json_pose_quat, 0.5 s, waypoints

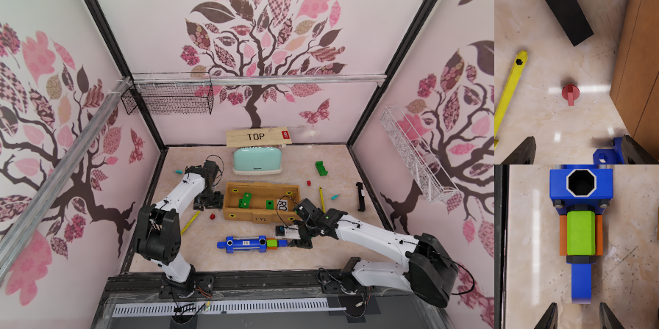R 142 -99 67, 0 46 -89, 100 0 0, 36. L 279 225 100, 0 -2 -100, -2 -100 2, 71. Camera -128 71 888, 64 -1 -77, -2 -100 -1
{"right": {"position": [0.142, -0.099, 0.067], "rotation": [0.167, -0.687, -0.688, -0.164], "gripper": 0.036}, "left": {"position": [0.279, 0.225, 0.100], "rotation": [0.011, 1.000, -0.011, -0.002], "gripper": 0.071}}

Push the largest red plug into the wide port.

{"right": {"rotation": [0.166, -0.687, -0.688, -0.164]}, "left": {"position": [0.282, 0.231, 0.090], "rotation": [0.003, 1.000, -0.010, 0.000], "gripper": 0.072}}
